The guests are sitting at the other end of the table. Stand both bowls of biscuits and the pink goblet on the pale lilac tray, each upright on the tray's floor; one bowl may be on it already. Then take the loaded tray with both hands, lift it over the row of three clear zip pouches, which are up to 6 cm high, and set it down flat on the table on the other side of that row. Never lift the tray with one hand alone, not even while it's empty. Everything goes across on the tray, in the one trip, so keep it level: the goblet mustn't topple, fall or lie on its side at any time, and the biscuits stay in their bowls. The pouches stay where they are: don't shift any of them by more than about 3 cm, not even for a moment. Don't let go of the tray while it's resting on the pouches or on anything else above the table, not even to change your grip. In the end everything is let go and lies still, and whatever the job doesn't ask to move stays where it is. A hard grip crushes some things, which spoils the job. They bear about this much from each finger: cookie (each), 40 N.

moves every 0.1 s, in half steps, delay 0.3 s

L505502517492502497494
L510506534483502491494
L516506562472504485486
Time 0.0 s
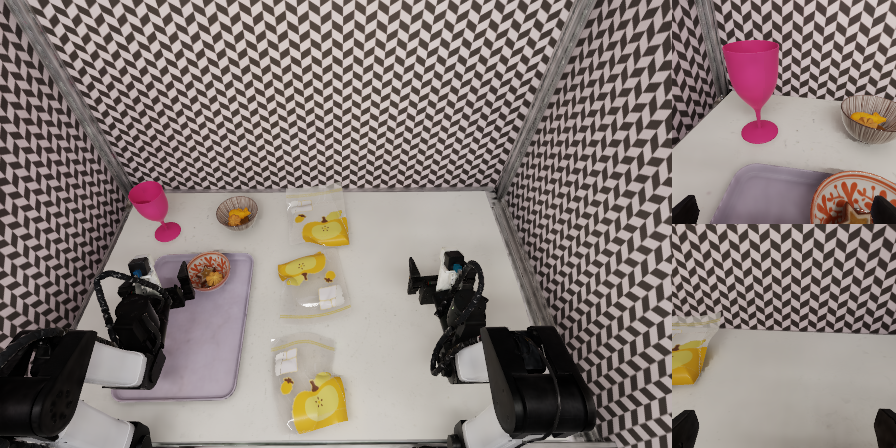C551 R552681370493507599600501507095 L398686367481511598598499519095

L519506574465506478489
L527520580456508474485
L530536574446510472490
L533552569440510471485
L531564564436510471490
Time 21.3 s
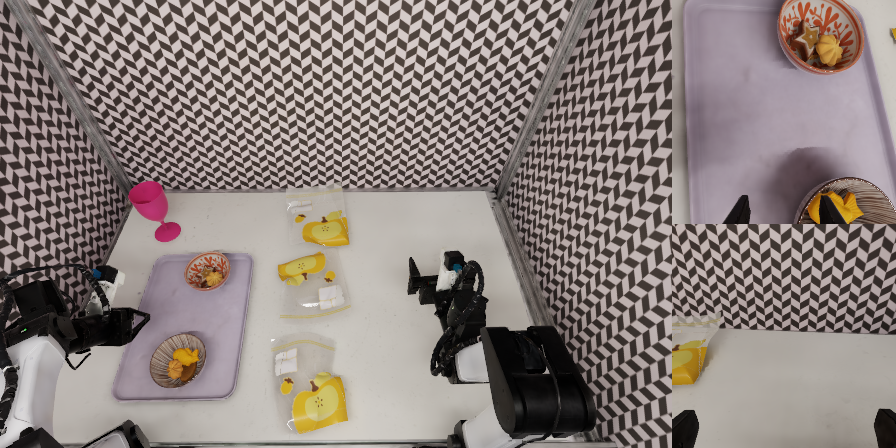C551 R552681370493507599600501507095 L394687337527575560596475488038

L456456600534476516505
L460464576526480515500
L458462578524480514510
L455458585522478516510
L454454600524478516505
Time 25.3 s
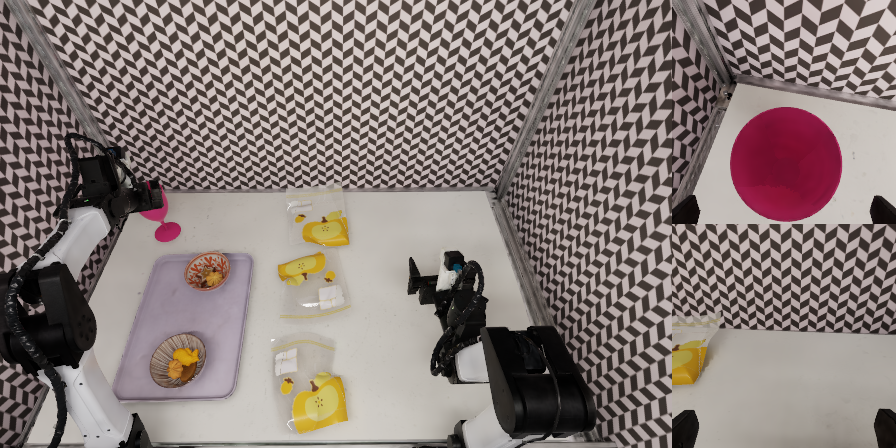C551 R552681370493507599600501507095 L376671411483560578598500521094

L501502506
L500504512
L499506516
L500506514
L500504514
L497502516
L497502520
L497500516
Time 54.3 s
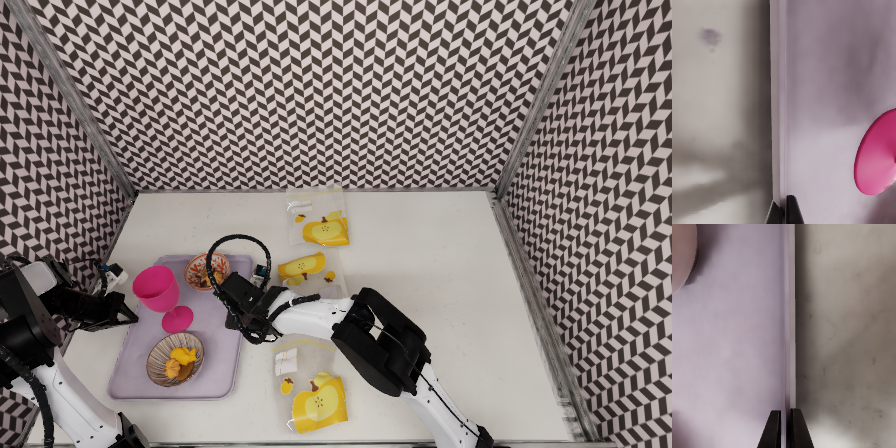C551 R442713350462585537591541497002 L377714348546587518588453503002

R501482508 L499496506
R501486508 L499500506
R501488506 L499502506
R499490506 L499502506
R497492506 L499502506
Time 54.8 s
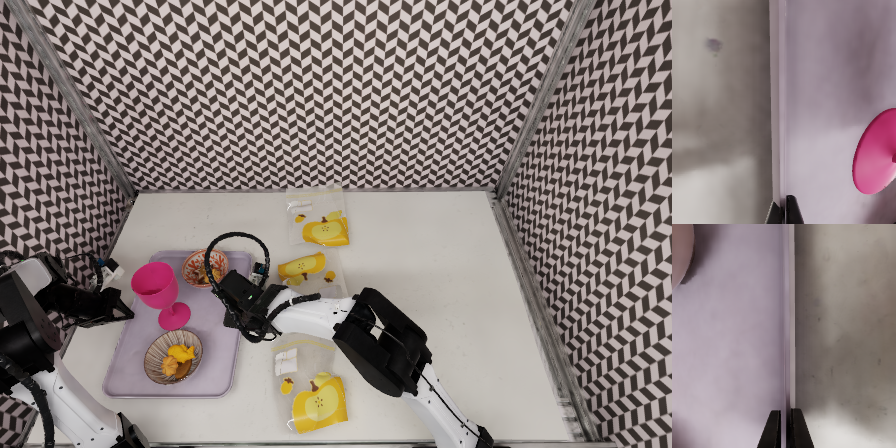C551 R441711351462585538591542498003 L376710348544588520589454503002

R495492503 L499504504
R495494503 L497504504
R494494501 L498504502
R494494501
R494494501
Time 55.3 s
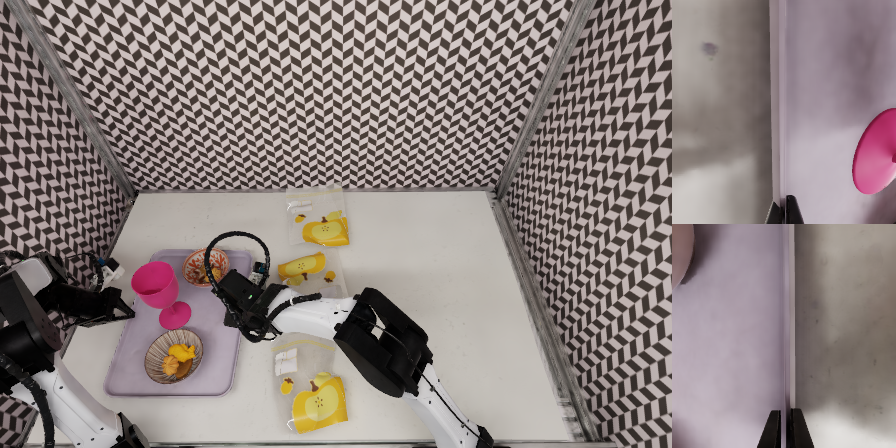C551 R442710351463584538591541498003 L377710349545587520589454502002

R496496501
R496496501
R494496501
R494496499
R494496499
R498476500 L504484499
R502458500 L506466499
R514426500 L516434499
R522400500 L524406500
R549396500 L551400501
R571406500 L573408499
R586442495 L588444495
R587474491495500505499 L590476494494498501499
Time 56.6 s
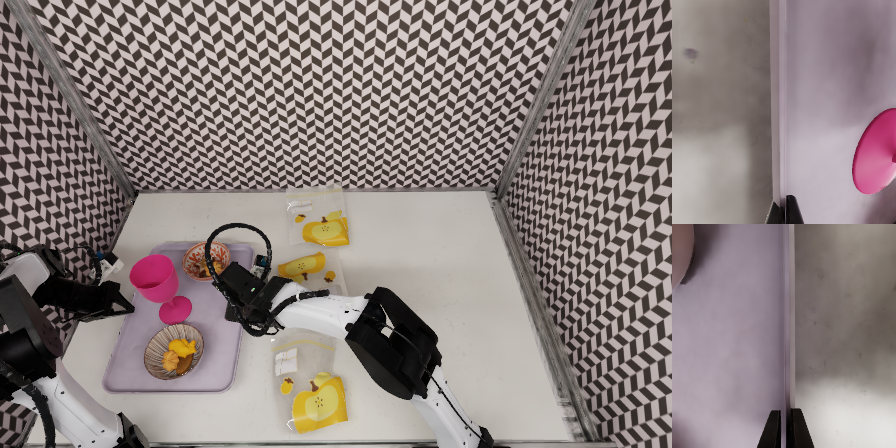C551 R445702351463584539591541498003 L380701349545587521588453502002

R583500490493498505499 L585502491491498503499
R576510493495498505499 L579512491491496503499
R575510499497498508499 L576510495493496505499
R575506503499496508499 L576506497497496506499
R544504504499496508499 L547504498497494506499
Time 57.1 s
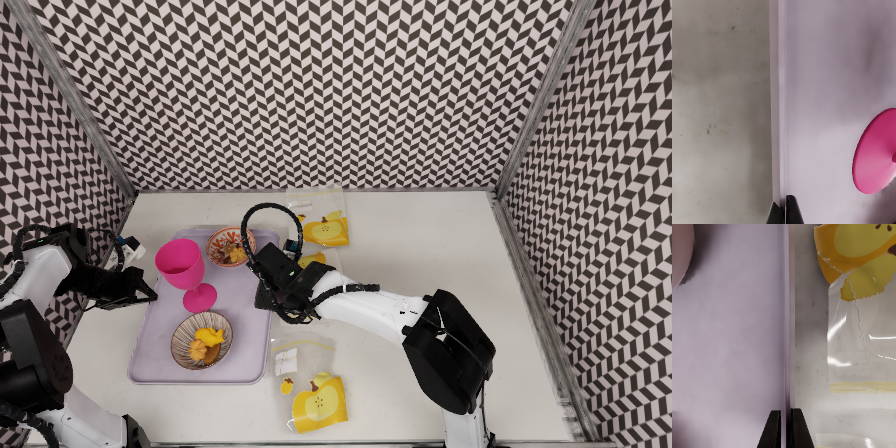C551 R464690351464584540592540498003 L399691350547586522588452500002

R544504504499496506499 L545506498497494508499
R550508503499498506499 L553508497497496508499
R569510498499498508499 L570510496497496508499
R549508498499498506499 L549508498497496508499
R546506504499496506499 L547508500497496508499
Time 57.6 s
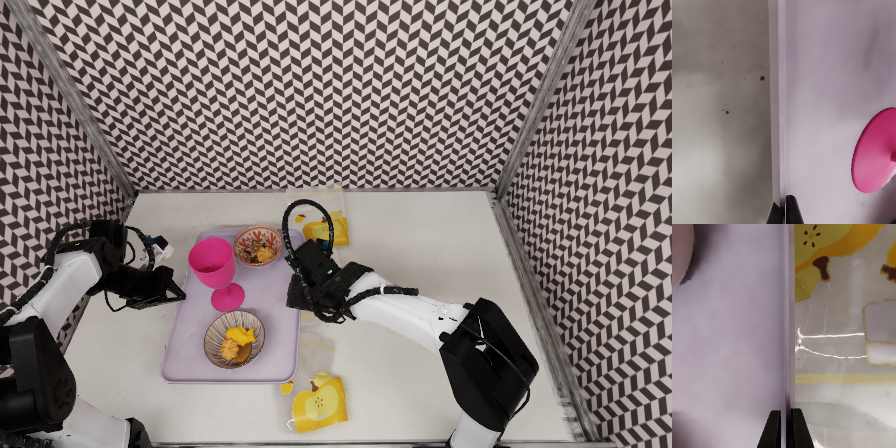C551 R479690352464584540592540498003 L414690350547585521587451501002

R548508506499496508499 L553508499496496510499
R567512502499496508499 L568512496496494510499
R547508500499496506499 L547510496496496510499
R544506502501496506499 L545510496498494510499
R550508505499496508499 L551510497498496510499
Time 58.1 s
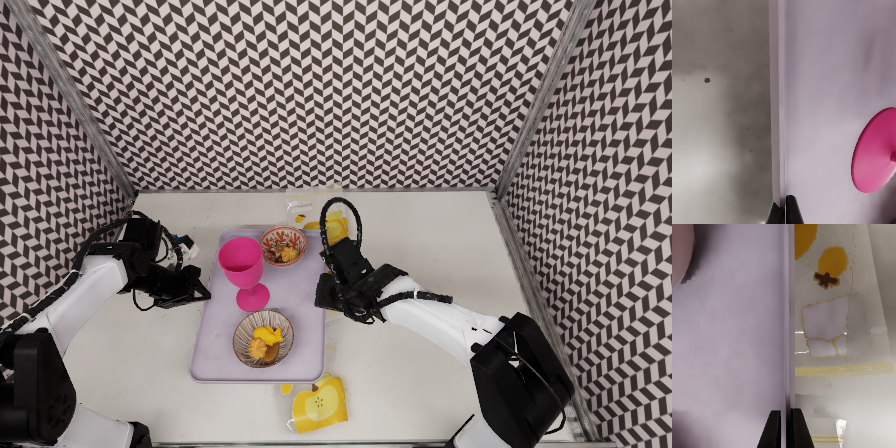C551 R494690351464585539591540497003 L429690350548586521587451500002

R569510502499496508499 L568510496496496510499
R546506502499496506499 L545512498498494510499
R546508502499498506499 L545512500498496510499
R552510505499498508499 L552514503496496510499
R571512502499498508498 L571514502496496511499
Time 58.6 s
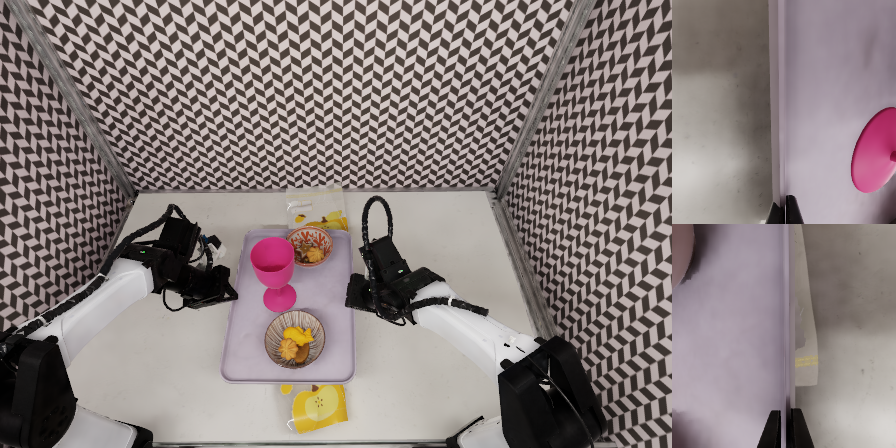C551 R508690351463584539591541498003 L443690350548585521587451501002

R550510503499498506499 L550514505496496510499
R550508505499498506499 L550514507498496510499
R554508507499498508499 L554514505496496511499
R574512507499498506499 L572514507496496511499
R552510505499498506499 L550516507498496510499
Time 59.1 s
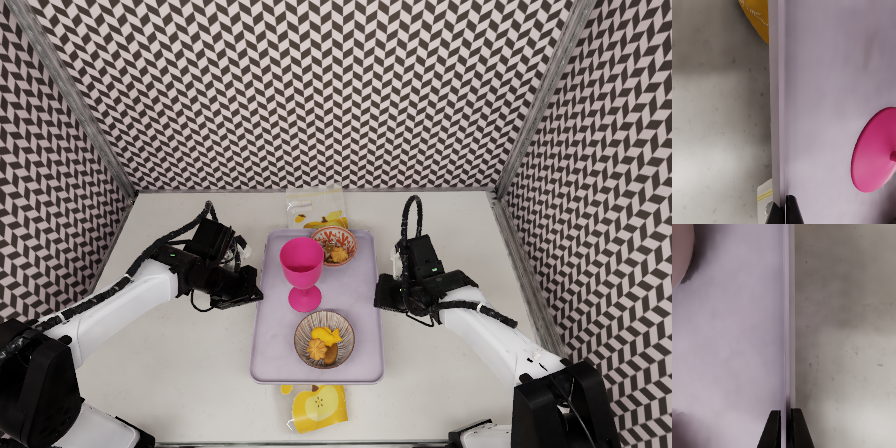C551 R521690351463584540591541498003 L456690349548585521587451501002

R550510503499498506499 L548516504498496510499
R554510503499498508499 L552516503496496511499
R576510505499498506499 L574516507496496511499
R552510505499498506499 L550516507498496512499
R550508507499496506499 L548516504498494510499
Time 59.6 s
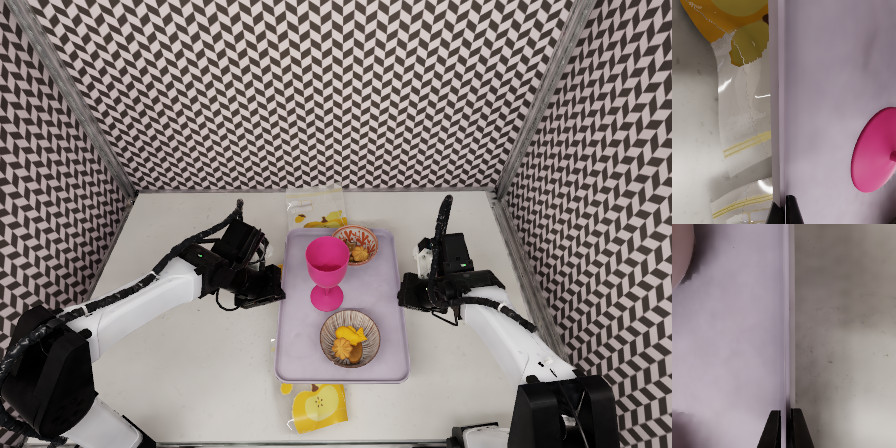C551 R535690351463584540591541498003 L469689349547585521587451501002

R555506512499496508499 L552514505498494510499
R575504515501496506499 L574512507498494510499
R552506515501496506499 L551512509500494510499
R550506515499496506499 L548514506498492512499
R558508514499496508499 L552514505498492512499
